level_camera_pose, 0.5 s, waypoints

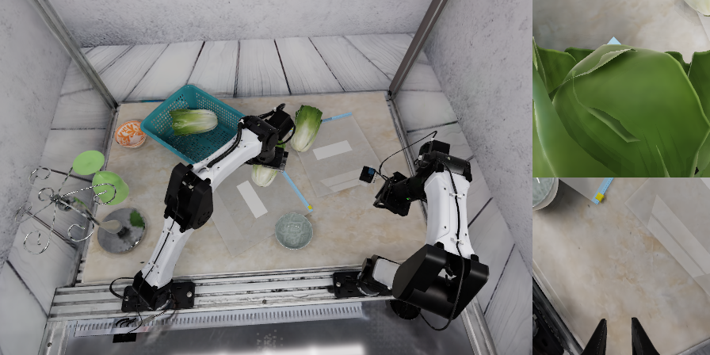R 319 747 316, -30 94 14, 44 0 90, 23. L 4 826 484, 4 98 21, 97 1 -24, 77. Camera 912, 0 89 46, 100 0 0
R580687329470594514544500590023 L501707371504598521597501476077

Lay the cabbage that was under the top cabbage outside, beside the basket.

R580687329470594514544500590024 L503713372506598519596500471050
